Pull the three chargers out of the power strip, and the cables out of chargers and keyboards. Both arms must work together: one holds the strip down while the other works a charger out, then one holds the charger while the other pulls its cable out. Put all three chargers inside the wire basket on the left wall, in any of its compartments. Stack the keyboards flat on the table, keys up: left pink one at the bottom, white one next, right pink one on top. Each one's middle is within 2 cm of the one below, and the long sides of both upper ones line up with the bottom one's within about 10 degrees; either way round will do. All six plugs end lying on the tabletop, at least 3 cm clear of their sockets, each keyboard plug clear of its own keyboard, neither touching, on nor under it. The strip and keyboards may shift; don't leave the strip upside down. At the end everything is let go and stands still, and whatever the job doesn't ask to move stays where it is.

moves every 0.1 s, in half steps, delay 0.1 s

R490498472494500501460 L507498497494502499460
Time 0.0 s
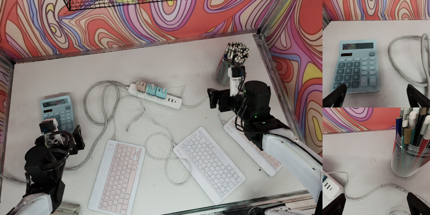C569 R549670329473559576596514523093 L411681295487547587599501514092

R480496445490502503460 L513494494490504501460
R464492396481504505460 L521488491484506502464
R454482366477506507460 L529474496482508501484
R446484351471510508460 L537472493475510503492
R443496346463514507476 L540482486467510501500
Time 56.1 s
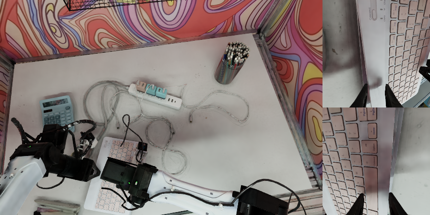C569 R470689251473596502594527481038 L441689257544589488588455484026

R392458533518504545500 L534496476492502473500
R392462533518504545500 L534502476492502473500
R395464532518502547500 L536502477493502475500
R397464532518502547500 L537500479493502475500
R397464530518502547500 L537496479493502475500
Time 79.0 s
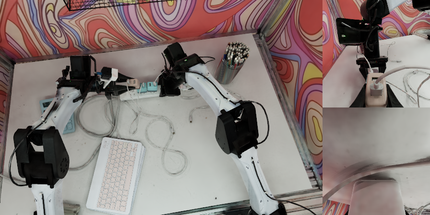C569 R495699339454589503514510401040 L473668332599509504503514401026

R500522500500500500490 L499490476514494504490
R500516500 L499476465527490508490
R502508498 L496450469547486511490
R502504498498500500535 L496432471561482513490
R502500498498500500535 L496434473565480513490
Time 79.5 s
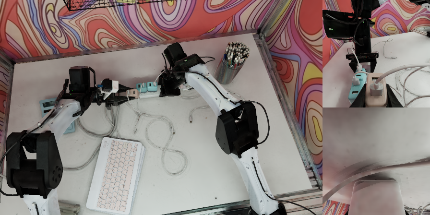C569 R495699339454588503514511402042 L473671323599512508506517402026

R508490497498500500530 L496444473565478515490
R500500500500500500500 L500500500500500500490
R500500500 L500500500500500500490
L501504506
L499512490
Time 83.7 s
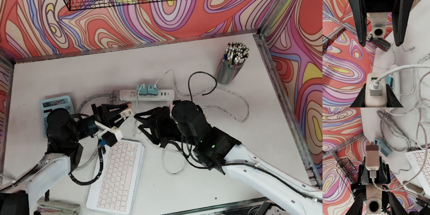C569 R479648291415542531519581444040 L471656303589510545518582446026

R500504500
R500504500
R500504500
hold
hold
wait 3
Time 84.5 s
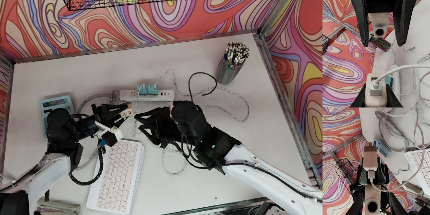C569 R479649291415543530520580443040 L471656303589510545518582445026

hold
hold
hold
hold
hold
hold
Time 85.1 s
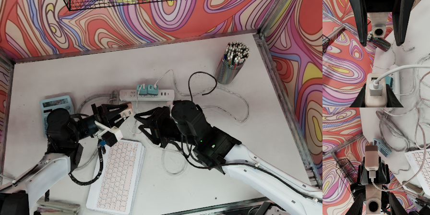C569 R479648291415543531520580444040 L471656303589510545518582445026

R480506511502500500500
R461508521
R448514527
R446516525504500501500
R453514520
R459512518
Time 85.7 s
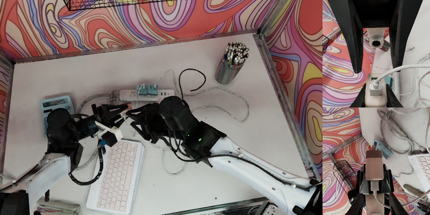C569 R472651295415544530522580444040 L471656303589510544518582445026

R472504514
R484500510
R493496505501502504461
R494496501501502504461
R494496501501502504484
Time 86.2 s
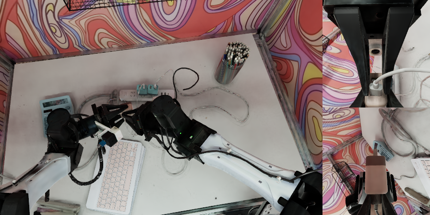C569 R468653297416544531522581445015 L471656303589510544518582445026

R494496501501502504488
R494496501501500504488
R494496501501500504488
R495486493503496507490 L493508507498496502490
R496476483503494508490 L486516514496494501490
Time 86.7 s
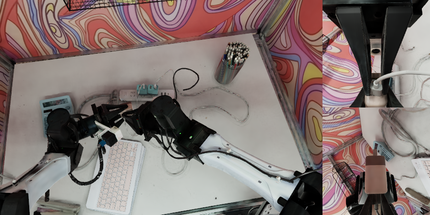C569 R468653297416544532521580444013 L471656303589510545518582445026

R499458467505488511490 L474530527492488503490
R501438454506482515490 L460546539487482504490
R500418441507478519490 L453554548485478506490
R500396431509474523490 L441558560485470506490
R497382425510472528490 L432562569483464508490
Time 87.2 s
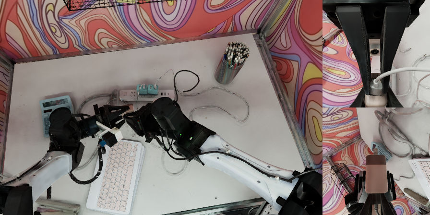C569 R469655296416545531522580444013 L472659303591510540516581443026

R495372419512468530490 L421568576480456509490
R502408444509478521490 L444542551487470508490
R510472471499488506490 L473504531499484506490
R510510483494492497490 L484490524505490505490
R512514486495494495490 L485488520508492503490
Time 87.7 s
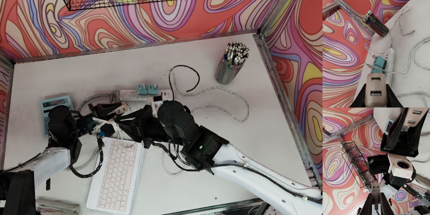C569 R466636287407529524515587453013 L463669310583518552523574437026

R512514488495494495490 L487488518508494503490
R512514488495496495490 L488488516506494503490
R512514490495496495490 L488490514506494503490
R511510492497498495490 L490494511504496503490
R509500495 L493498505
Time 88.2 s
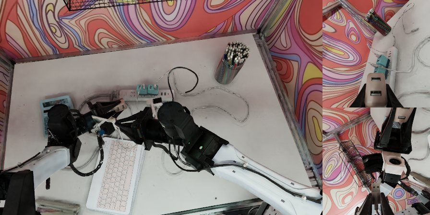C569 R467639286407531521517585451013 L462668312582518555524576439026

R507494497 L498498502
R504492501 L498498500
R502496502
hold
hold
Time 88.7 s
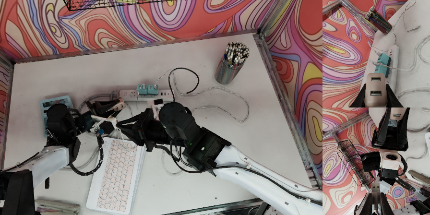C569 R467638285407531520518585451013 L461668313581518556524577440026

hold
hold
L502496498
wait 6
R522502505511494493490 L483488504501488494490
R543506508522488485490 L465478507500476488490
R582514508540476473490 L436458511497456477490
R607518501553464465490 L413442514498440469490
R622546483567452455490 L406412511499428462490
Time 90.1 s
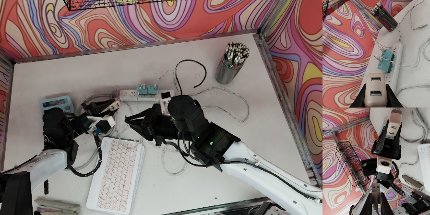C569 R475639289409536521526589462013 L456667313575516564534573441026

R622578467574444446490 L404392509502420458490
R616616448579438441490 L405380503500416456490
R611634441579436439490 L401378500501412454490
R607636440583434439490 L400388496497410451490
R607628446585434441490 L400410492491410450490
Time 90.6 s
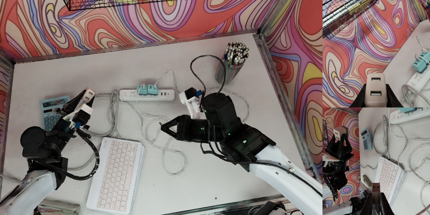C569 R500654285418555517558580515013 L440644313540500592571563469026

R609620457589436442490 L398428490485410449490
R610618463591438442490 L392436491483410449490
R605612468589440444490 L390428492485408449490
R599606474586442446490 L389422488487408450490
R574592488575452456490 L392426481485408449490
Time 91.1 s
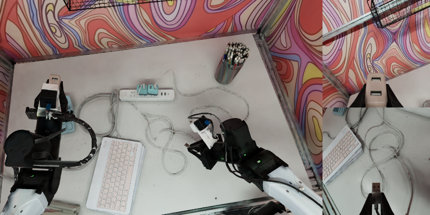C569 R522678275434572521563537569013 L425622311491498600592538509026

R553582499562460464490 L392432475485408451490
R522574513542474478490 L394442467485408451490
R501572520528484488490 L392454461482408453490
R493562521517492496490 L389488458480410455490
R492550517512496500490 L388516452476412456490
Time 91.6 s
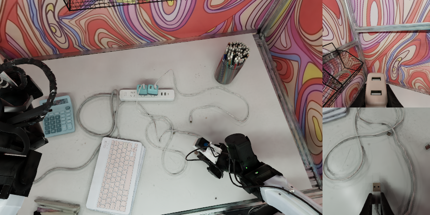C569 R531696273443577528551506586013 L407597308444508582583510555026

R492520517512498504490 L392540446475420460490
R495512507506500501490 L395546443477426464490
R501512496500500500525 L417548446480440473490
R503512492496500499525 L436544453483452479490
R508478487494500497520 L463540464486468488490
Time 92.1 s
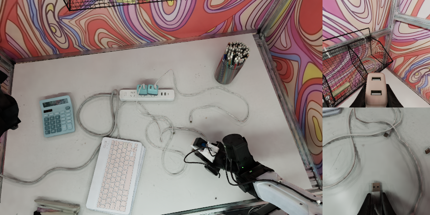C569 R530699276441573534549500587027 L389596302420530552554497584026

R513446480494500497500 L479534477487478494490
R513418480 L488526484490486501490
R514410486 L491518493492488503490
R515456480486502496500 L491514495493490503490
R514498474481500493500 L490512497495490505490
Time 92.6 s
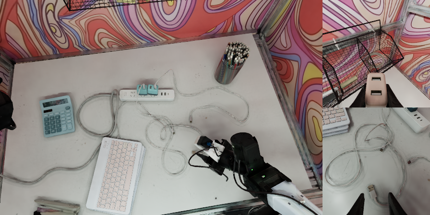C569 R531684277439570538549496587037 L386599299418536545547498588026

R510520471481500493500 L492508499495492503490
R505512480486500496500 L494504499497494504490
R502506488490500499500
R501502492492500499500
hold
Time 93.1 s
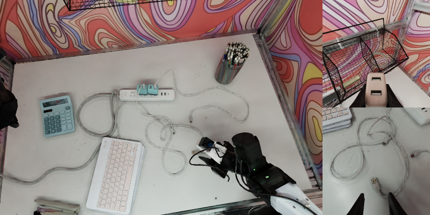C569 R532686274442574533549500587037 L385601298416536540544501590026

R498496500
R495494503
R496496501
hold
hold
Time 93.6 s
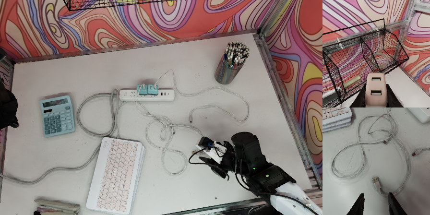C569 R532686273442575532549501587037 L385600298416536540543501590026

hold
R492494511492512503540 L475506503500498498490
R489488521485524506540 L451512503499494496490
R480480540473542506523 L416524506497488492490
R477476549465554507500 L401534514495488489490
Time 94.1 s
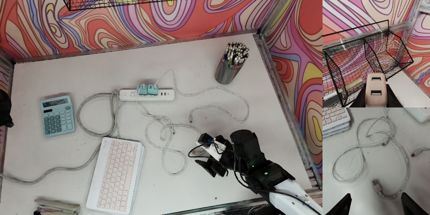C569 R531684275442575531554507584076 L380601297414536536539500592026

R475474559454570508500 L398542520496490487490
R477474563449580507500 L402546520496492485490
R479478564443588506500 L419550519496496483490
R479480562441590506500 L431552516499500482490
R483490560439592505500 L444562512497504479490
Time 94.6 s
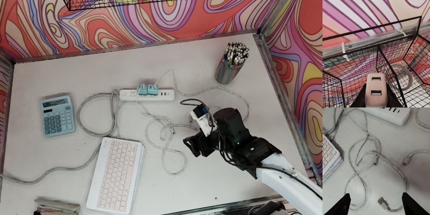C569 R522676289449580531580531551078 L358609297413544524527501596026

R484498556437592505500 L450568513497504479490
R484508554435592505500 L460568514497504481490
R485512550435592505500 L469568516498506484490
R485518550435590503500 L482562516500506488490
R485524550435590503500 L488560514501506492490
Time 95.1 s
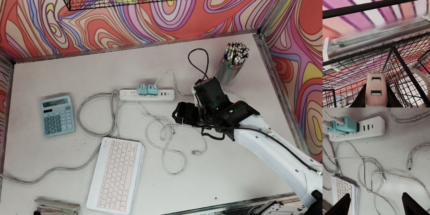C569 R514672304457587523588546490078 L348620297417553520525501597026

R487532551435590503500 L494542513501506496490
R487540549435590503500 L496524512503506496490
R487544549433590505500 L499506510504504499516
R485546548432588507500 L499502508504504499516
R484546542434584507500 L517478508504506503514
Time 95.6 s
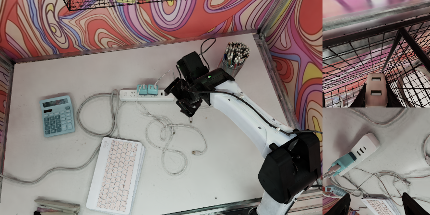C569 R507676319461591512565537433078 L347626297419555521525501597033

R485546536435582505500 L535456513505508507500
R488542527439572503500 L557422512506510513500
R491538521443566502500 L577392511509510520500
R499536508450554499500 L609382515513520522500
R504534503456544498500 L627388514513528522500
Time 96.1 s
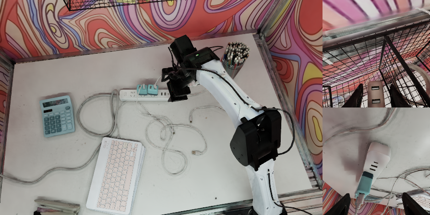C569 R501681332456590503525515404078 L353619298416550522527502596040

R509530491466528495500 L636416511513534520500
R512528484477518493500 L634448511510534518500
R515526478483510492500 L605474503504526515500
R513524482487504492500 L578480505502520512500
R515524482489502492500 L542486500503512510500
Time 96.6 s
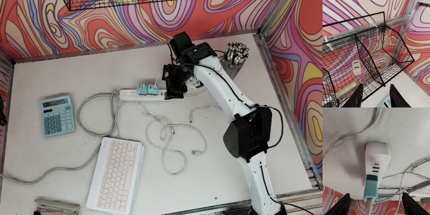C569 R500682333455589499510504401078 L377606302419540543546499589040

R512522484489502492500 L519488495501506506500
R512522486491502493500 L507488493
R510518489493500493500 L505486493
R507518493495500495500 L505488491
R506512499 L505488491
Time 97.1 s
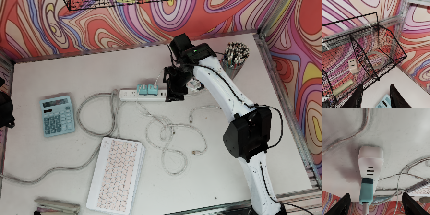C569 R501683331456590495509499400078 L382606303420537547551501586040

R504508503 L505488493
R503502505 L505492495
R501498504
R501496504 L502504500
R499496504 L500506500
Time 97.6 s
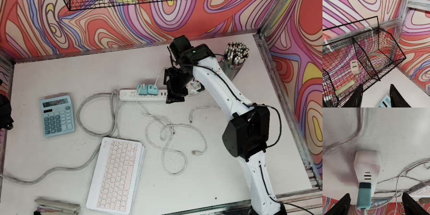C569 R501685331457590493509497400078 L382604302420536547551500586040

R499496504 L500506500
R499496504
R499496504
R497496504
R498496502
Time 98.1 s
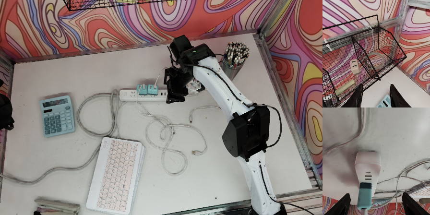C569 R501685331458590494509497400078 L382604302420536547551501586040

hold
hold
hold
R493520507503500496500
R486538514501500494500
R479558519501500492500
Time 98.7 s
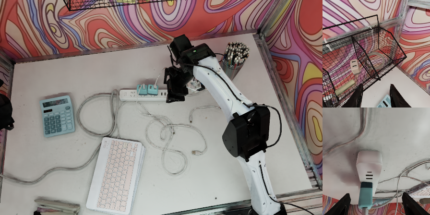C569 R501685332458591495509498400078 L382604302420536547551501586040

R475568519501500490500
R477562505499500492500 L521518511502518500517
R476550499 L542536520504536501517
R476538499 L574558535506562501509
R478536501 L598560552510582499500
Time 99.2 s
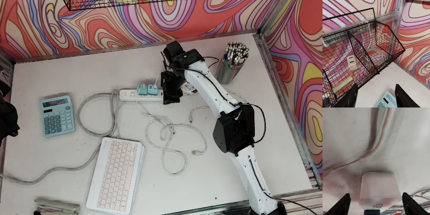C569 R498697335462592495510498400078 L385611301424537553558502581056

R484534498 L616564567514598500500
R488528496 L627562577518608499500
R493520495 L636564580518616499500
R495514495 L640560578520618499500
R495514493496502497460 L641556573522620499500
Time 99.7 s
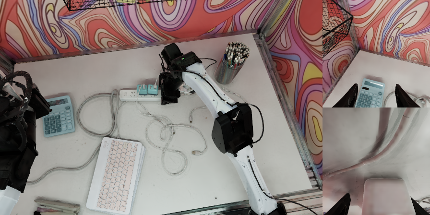C569 R497699335461592496509500400078 L405631309467540586593499536056

R495514493496502497460 L642558569522620499500
R495500491497500495460 L644570565520620499500
R497488492497498493460 L646578555518622499500
R513484494497496492460 L645578547519622497500
R531482492497494492460 L642572540521622497500
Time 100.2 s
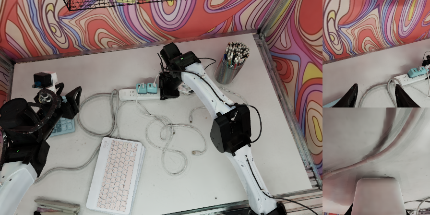C569 R496700336462592497509500400041 L429650320531536588595494469056

R549482493497494490490 L638560540525622495500
R561482495497494490490 L637556534527622494500
R556482492497494490490 L634566523521614493500
R548482493497496490490 L636586511513610494500
R537494493499496490490 L622594497503592492500
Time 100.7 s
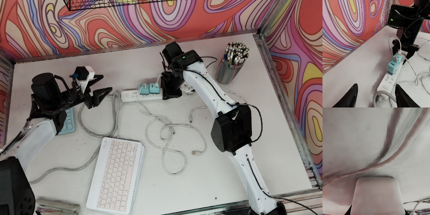C569 R499700336463593495511500401041 L452666333580529552555501416056

R531504492499498492490 L603598488497576492500
R531514492497498492490 L574588476491556493500
R529524492497498492490 L554572477489544492500
R529522492495498491490 L530548474487528490500
R529522492495498489490 L516530474485518490500
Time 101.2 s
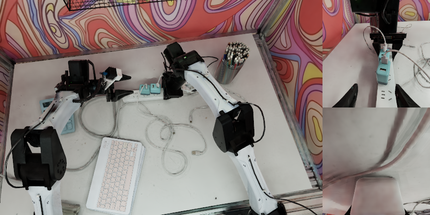C569 R499700336463593496512501401040 L469680337594529519518506402056

R529522492495498489490 L506524473485512490500
R529522492495498489490 L505520478487508490500
R529522492495498489490 L504518484487508490500
R529522492495498489490 L504520484487506490500
R529522492495498489490 L502518488489506492500
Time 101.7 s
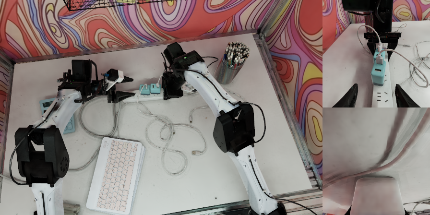C569 R499700336463593497512501401040 L470681335595528514514504401056

R529522492495498489490 L501514490491504495500
R529522492495498489490 L499508496
R529522492495498489490
R529522492495498489490
R529522492495498489490 L500496502
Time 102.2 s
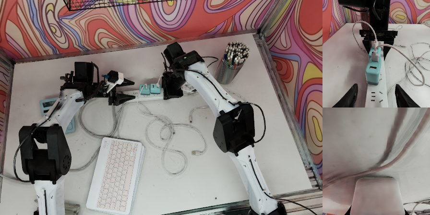C569 R499700336463593497512501401040 L471684334596525510511498401056

R529522492495498489490 L500496502
R529522492495498489490 L500498502
R529522492495498489490
R529522492495498489490
R529522492495498489490
R529522492495498489490
R529522492495498489490
R529522492495498489490
R529522492495498489490
R529522492495498489490
R532536488493500489490 L517500508502506500500
R533550484490500486490 L534502517502516500500
R533564480488500484490 L549510513500514500500
R534578476484500482490 L560526492490510501500
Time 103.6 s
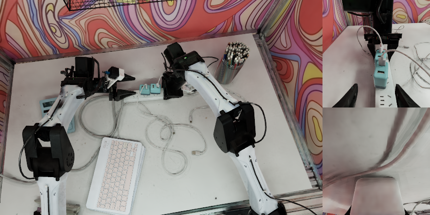C569 R499700336463593497512501401040 L472681339596525510509505401056

R536590473482502481490 L558536474482506499500
R537602469481502479490 L553528485488502500500
R539602469481502479490 L531516496492500501500
R538600471481500479490 L514510500494498501500
R540600471481500479490 L502506502
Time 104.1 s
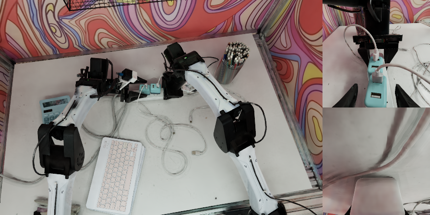C569 R499700336463593497511501401040 L482685336597525504503501400056

R540600471481500479490 L500506500
R538600471481502479490 L498508500
R538600471481502479490 L498508498495498503500
R540600471481500479490 L498508498
R540600471481500479490 L498508498
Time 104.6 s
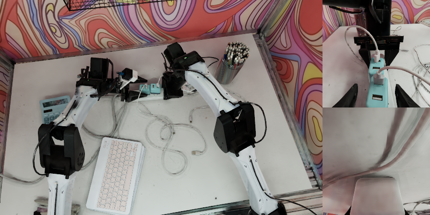C569 R499700336463593497511501401040 L483685337597524504504501400056

R540600471481500479490 L498508498
R538600471481500479490 L498506498
R540600471481502479490 L500506498
R540600471481502479490 L500504498
R540600471481500479490
